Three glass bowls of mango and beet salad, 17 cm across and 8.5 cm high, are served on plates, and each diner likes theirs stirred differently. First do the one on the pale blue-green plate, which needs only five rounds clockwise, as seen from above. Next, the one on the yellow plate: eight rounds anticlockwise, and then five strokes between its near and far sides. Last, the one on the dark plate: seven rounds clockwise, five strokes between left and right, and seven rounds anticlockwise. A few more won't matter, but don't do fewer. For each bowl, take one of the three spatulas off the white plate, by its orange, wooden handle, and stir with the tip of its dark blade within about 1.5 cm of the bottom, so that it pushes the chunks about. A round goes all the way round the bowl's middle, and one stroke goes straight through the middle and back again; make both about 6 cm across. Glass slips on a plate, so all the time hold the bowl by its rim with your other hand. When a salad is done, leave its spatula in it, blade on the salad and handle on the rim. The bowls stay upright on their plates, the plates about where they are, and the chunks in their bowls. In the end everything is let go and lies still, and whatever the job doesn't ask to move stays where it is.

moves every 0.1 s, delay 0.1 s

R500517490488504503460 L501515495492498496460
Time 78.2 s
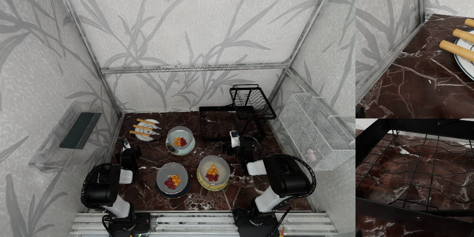C548 R571706386482537591598495521095 L413705375456533584590508543095

R501534481476509506460 L502531490484496492460
R491530475469513511467 L505534492479494486471
R480517474467516514488 L508529497479492481492
R465492478468518519494 L513516504480489476500
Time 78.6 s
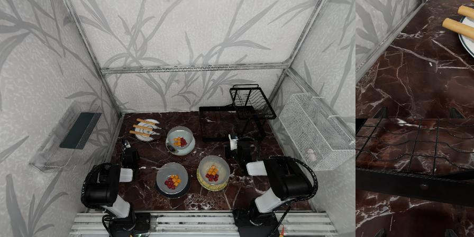C548 R567714379484557580599507514045 L414713375458549576589506546049

R457480478466521522500 L517508507480486472500
R449475475461525524500 L522503507478483468500
R445475471457527525500 L523504505475481465500
R439472474455529525500 L525508502470479462500
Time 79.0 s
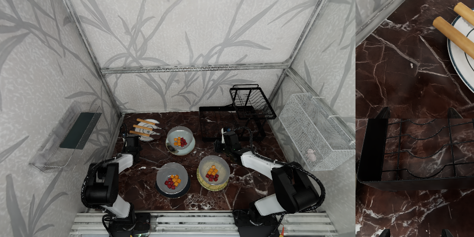C548 R547701378478572565594533496045 L420707385466568565582487556049

R435474476454530525500 L527511499467478461500
R437477482459527523500 L528507500466476460500
R441476486464523520500 L527503500466475460500
R458483489473518515500 L522500505469475462500
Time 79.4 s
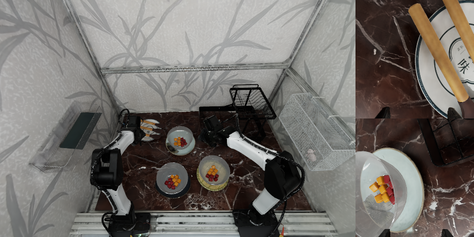C548 R523688379469584544579549463045 L429704397487589543562473574049

R470488493480514511500 L518498509472476465500
R486498490486509505500 L514499509477480470500
R494501491491505502500 L511500509482483475500
R498502493494503500500 L506503501486487482500
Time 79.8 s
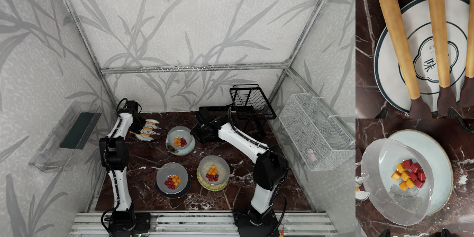C548 R516685379465586537570550449045 L433700408507595531541469586049

R499500495496501500500 L503504499489490487500
R498500496 L500505492490493492500
R498499497 L499506490492496496500
R498499498 L497507488492497498500
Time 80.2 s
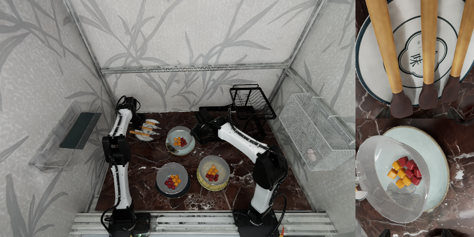C548 R516685377465587534569548446045 L435699412516595527530469590049

R498499499 L496507489493497499500
L496506490494498499500
L496506492494498499500
L496505493495498499500
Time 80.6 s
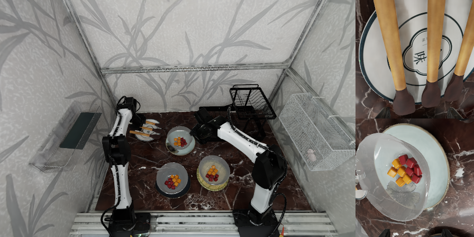C548 R516685377465588533569548446045 L435700410517595525529471591049

L497504495497498500500
L498503496
L500501498
L501501498
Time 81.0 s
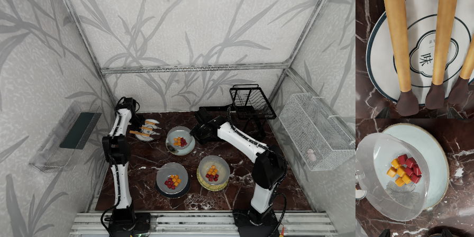C548 R516685377465588533569548446045 L434701409517596523527474593049

hold
hold
L501497500
L501496501
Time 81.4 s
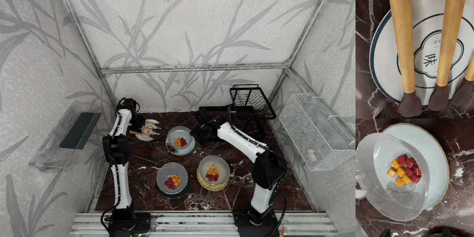C548 R516685377465588533569548446045 L434702408517596521527475593049

L500495502
L500494502
L500494502
L500494502
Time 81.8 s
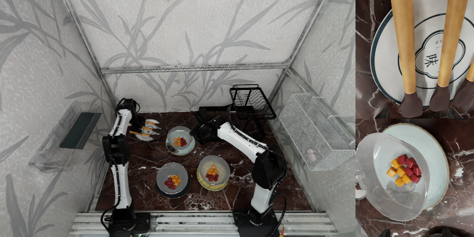C548 R516685377465588533569548446045 L434702408517596521527475593049

L501494502
L500495501
L500495501
L500495501
L500496501
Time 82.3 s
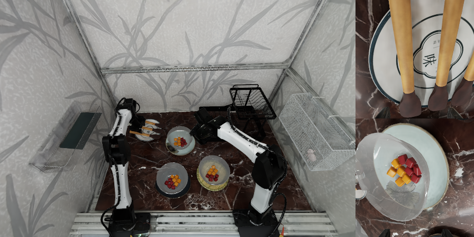C548 R516685377465588533569548446045 L434701409517596522527474593049

L500498501
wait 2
R498505502499500499500 L498505501499500500500
R496510504 L496511501498499499500
R493522506496500497500 L492524502495498499500
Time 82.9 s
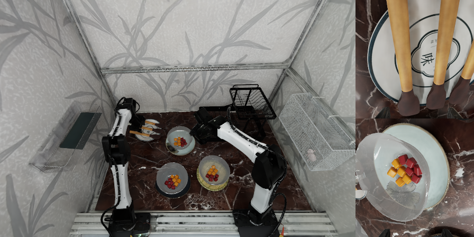C548 R515685377465588533569548446045 L434701409517596522527474593049

R491531507494500496500 L489537502492497499500
R489538509493500495500 L489551503489497499500
R489542508493499495500 L490564500486497498500
R491536507494499496500 L495563496486498498483
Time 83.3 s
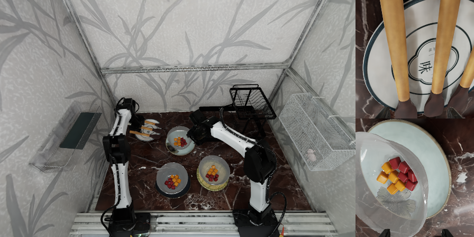C548 R512695380469591527571541443045 L432705411517596521525475593049

R493528506496499496500 L499555494488499499483
R495517504498500498500 L500540495491499499491
R497510503 L500532497493500499500
R499505501499500499488 L500527498494500499500
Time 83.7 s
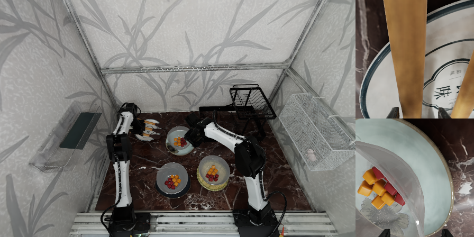C548 R509705381472593522573536442045 L431716411517598514525482595033

R500503501499500499488 L500525497494500499500
R501503500499500499493 L500524494494500499500
R503504498 L500523493494500499500
R503504497 L500523493493500499500
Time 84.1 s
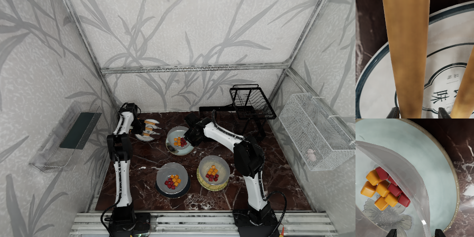C548 R509705382471593523573536442033 L431717412517597514525482595033

R503504497 L501523493493500499500
R503504497499500499473 L501521493494499499468
R503504497499500499473 L500514493496499499468
R502504498499500499487 L500506495498500500483
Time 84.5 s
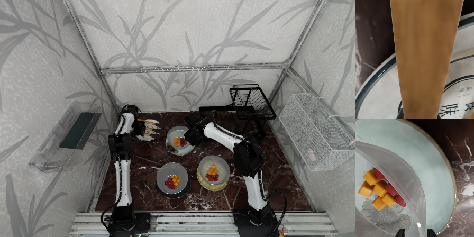C548 R509705382472594522573535442007 L431721411518598511525485596018

R502503500 L500506495498500500483
R502502500 L500506495498500500483
R502502500 L500506495
R502502500500500499506 L500506495
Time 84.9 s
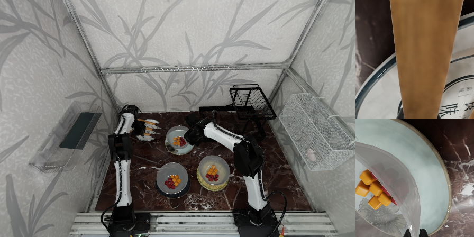C548 R509705382472594522573535442007 L431721411518598511525485596018

R502502500 L500506495
R501502500 L500506495
R501502500 L500506495
L500506495
L500506495
L500506495
L500506495
L500500496498502500490
R500500500 L499495496499504501490
L503478504507511502490
L507460512515517504490
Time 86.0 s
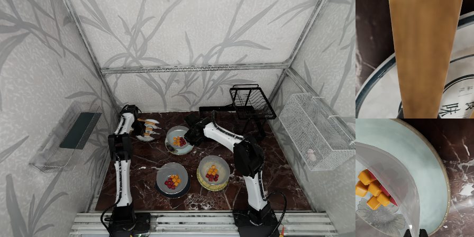C548 R509706382472594521574535442007 L432721411518598511527485595018

L517436516526527505490
L526413518537535505490
L539399516546542504490
L547395517551547502490
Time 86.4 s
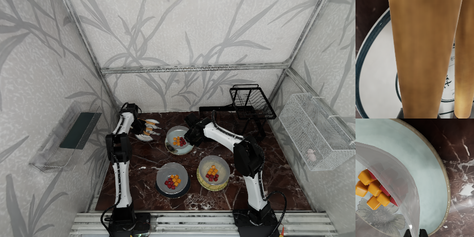C548 R509706382473594522574535442007 L436708410520595524551470580018

L552405514554548500490
L554414512555548499490
L556422506555547498490
L560420505557547497490
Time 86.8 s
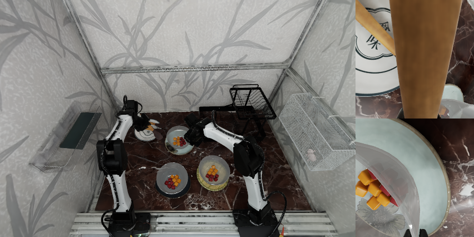C548 R509706382473594522574535442007 L448691408536582545573446541018

L562416503561547495490
L564413499563546494490
L563414494565546494490
L563415489566545494490
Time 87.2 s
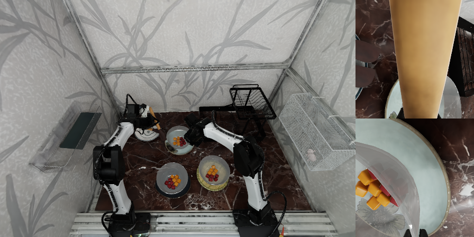C548 R509706382473594522574535442007 L464680406562557555574435484018

L561420485567544494490
L559424480568544493490
L556440478565542494490
L554460478561540494490
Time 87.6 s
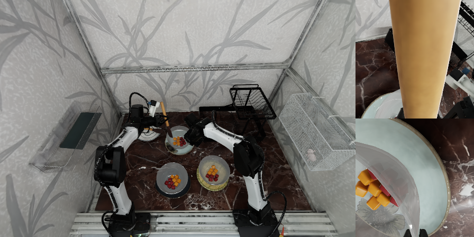C548 R509706382473594522574535442007 L483665403588521543548457423018

L548494482548533496490
L543516485538528498490
L532521488528520499490
L524519491522515499490
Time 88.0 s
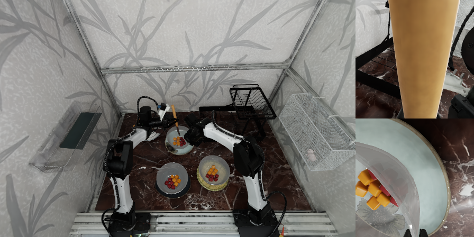C548 R509706382473594522574535442007 L496674400597509521522481404018

L516506494518510499490
L511498496516507499490
L508490497514505498490
L506484498513504498490
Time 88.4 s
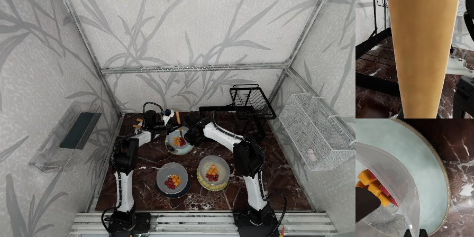C548 R509706382473594522574535442007 L499681399598509516517486402018

L505483498512504498490
L505484498511504498490
L505484498511504498490
L505484498510503498490
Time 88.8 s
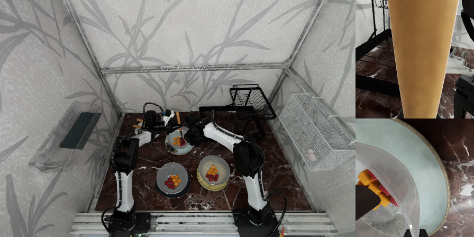C548 R509706382473594522574535442007 L500680399599508515516488402018

L504485499509503498490
L503487500507502498490
L501491500505501499490
L500497500
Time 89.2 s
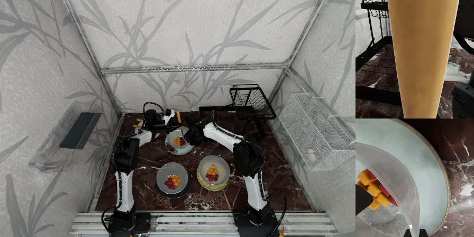C548 R509706382473594522574535442007 L501676398599505513513496401018

hold
hold
hold
L513513501498502501490
L526525501497505501490
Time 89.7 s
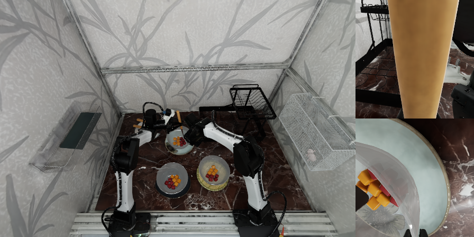C548 R509706382473594522574535442007 L501676398599505512513497401018

L523529502497504502490
L512529501498502502490
L499521502
L494515505
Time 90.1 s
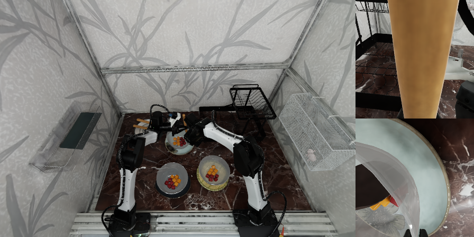C548 R509706382473594522574535442007 L509684397600507506507496400018

L492514503497498501490
L490514501492497502490
L485513497486496501490
L481514492481495501490
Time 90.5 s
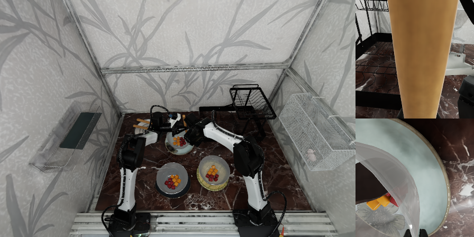C548 R509706382473594522574535442007 L508686397600507507507495400018

L473511489480493501490
L469505485482493501490
L465499486491492502490
L460496489499492502490
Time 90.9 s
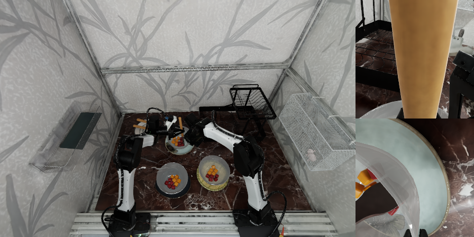C548 R509706382473594522574534442007 L501690394599509511512482402018

L461496496510493504490
L464495501519494505490
L477495505523497505490
L488495506525499505490
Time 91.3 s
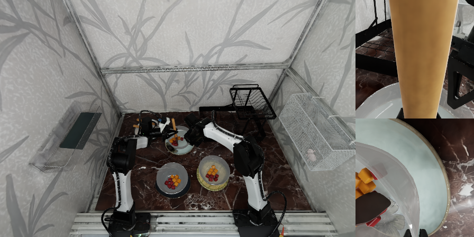C548 R509706382473594522574534442007 L492690394598510518519492402018

L502495509520502504490
L511495515516502503490
L522497516505503500490
L530504512494504499490
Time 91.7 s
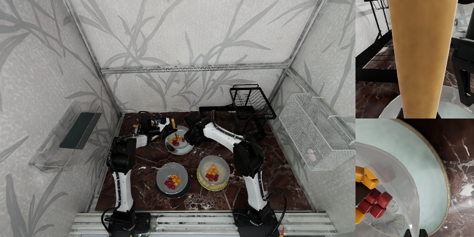C548 R509706382473594522574535442007 L493686398598508517515514402018

L532509503482504498490
L529509499474503497490
L516507495470500498490
L506505493468498498490
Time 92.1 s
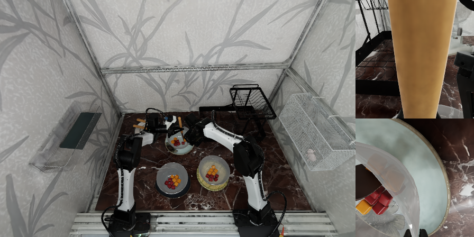C548 R509706382473594522574535442007 L503688397599508509509498400018

L491505491474495499490
L480505488479493500490
L469501488491492501490
L462497489499491502490
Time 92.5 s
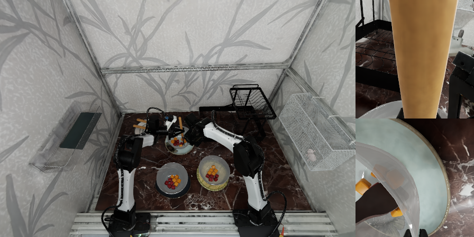C548 R509706382473594522574535442007 L500690394599509511513480403018

L461497496510492504490
L463496501519493505490
L476495506524496505490
L486495508525499505490
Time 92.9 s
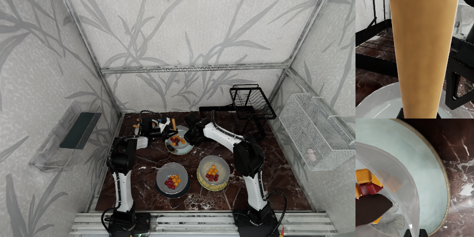C548 R509706382473594522574535442007 L491690394598510519519493402018

L501495510521502504490
L511494514517503503490
L522496515507503501490
L530504510495504499490
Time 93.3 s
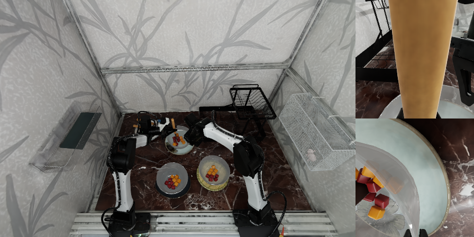C548 R509706382473594522574535442007 L492687397598509518516513402018

L533509503482504498490
L530510500474503497490
L517509496470500498490
L510509492468499498490
